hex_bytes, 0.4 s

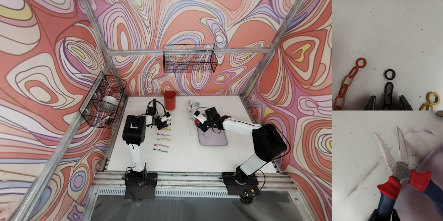R 218 812 499, -39 83 39, 72 1 70, 16. L -32 864 554, 65 71 27, 39 0 -92, 27. Camera 880, -3 78 63, 100 4 0

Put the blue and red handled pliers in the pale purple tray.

64F9637A76EE7BA9A7FA88B67CD767859857852B5B
